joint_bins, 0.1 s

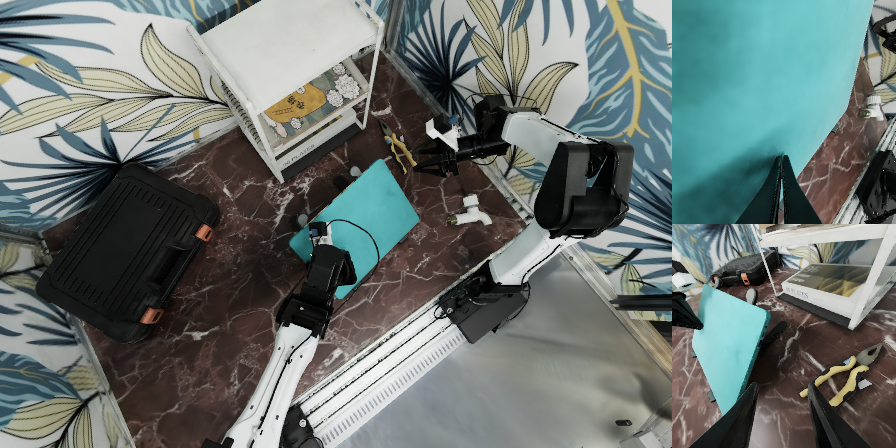R joints -34 108 67 -52 -62 -79, 346 -353 111, 47 75 -46, 75 -61 -24, 53. L joints -53 101 58 -5 5 -33, 259 -65 83, 31 -59 -74, -44 -78 44, 0. Camera 177 24 814, 20 -16 -97, -56 -83 2

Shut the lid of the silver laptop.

127 128 125 125 127 126 145 133 128 129 126 137 140 0
